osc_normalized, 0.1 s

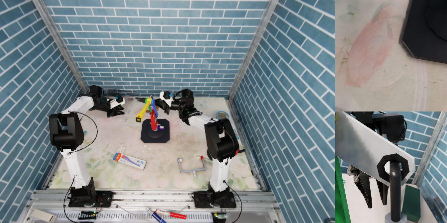R 424 3 272, 18 98 1, 93 -18 31, 10. L 470 219 140, 29 -69 -66, -96 -25 -16, 31. Camera -151 -63 861, 65 -1 -76, 0 -100 1

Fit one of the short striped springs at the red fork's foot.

[0.027, -0.007, 0.005, 0.015, 0.061, 0.003, 1.00, -0.022, 0.074, -0.021, 0.020, 0.040, 0.069, 0.30]
